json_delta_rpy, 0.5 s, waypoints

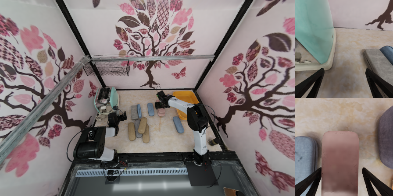R 451 -91 56, 41 4 -91, 12 -99 2, 94. L 375 317 71, 90 1 -43, 3 -100 4, 94. Camera -57 60 801, 64 -1 -77, -2 -100 -1

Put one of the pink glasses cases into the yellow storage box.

{"right": {"position": {"x": 1.7, "y": 0.9, "z": -10.2}, "rotation": {"roll": 0.8, "pitch": -0.9, "yaw": 0.0}}}
